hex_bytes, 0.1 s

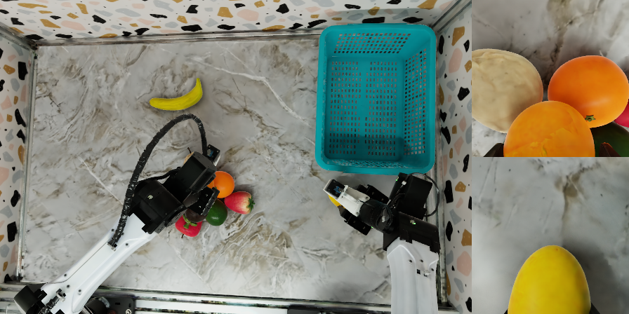R 180 817 -48, -36 91 23, 55 1 84, 43. L -181 772 -16, 7 99 12, 86 0 -51, 69. Camera 854, -12 99 7, 99 12 0

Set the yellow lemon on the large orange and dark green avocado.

8877BE7AF8097FF7FAA118467997967EA8128113FA
